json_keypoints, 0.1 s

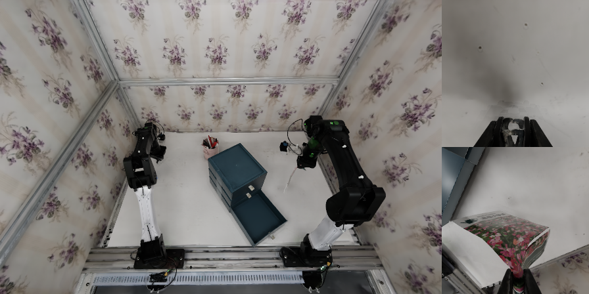R 314 -300 232, 8 5 -100, 90 -43 5, 8. L 514 407 35, 13 4 -99, -16 -99 -6, 28. Camera -133 49 889, 65 0 -76, -1 -100 0
{"right": {"points": [304.5, -306.5, 351.6, 301.6, -294.0, 231.4, 327.1, -306.3, 232.9]}, "left": {"points": [498.1, 402.7, 153.6, 510.3, 383.8, 33.4, 517.9, 430.8, 36.2]}}

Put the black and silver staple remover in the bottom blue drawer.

{"right": {"points": [327.5, -323.1, 333.2, 326.5, -314.6, 213.1, 345.0, -321.9, 214.1]}, "left": {"points": [473.4, 381.6, 207.0, 496.3, 366.9, 88.9, 503.3, 400.3, 91.1]}}
